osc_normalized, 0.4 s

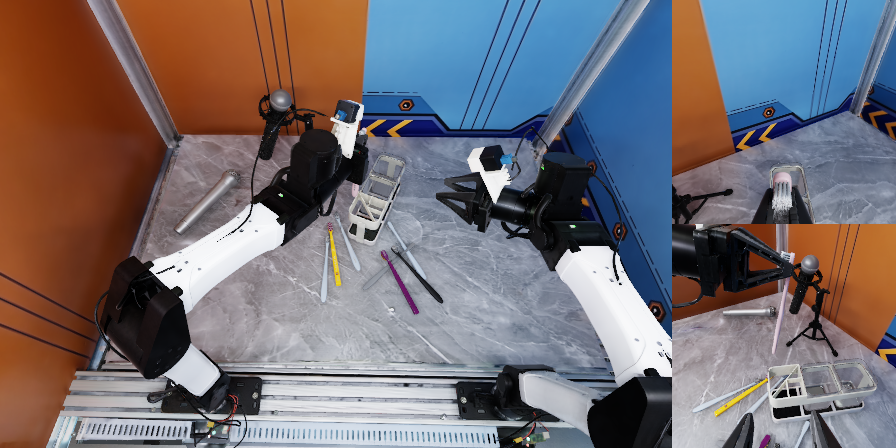R 328 -158 299, 50 82 -27, 86 -51 0, 35. L 426 8 332, 86 -48 -18, -48 -88 3, 8. Camera -98 44 849, 53 1 -85, 2 -100 0

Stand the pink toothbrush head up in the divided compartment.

[0.000, 0.000, 0.000, 0.000, 0.000, 0.000, 0.26, 0.102, -0.078, -0.049, 0.008, 0.000, 0.004, 1.00]
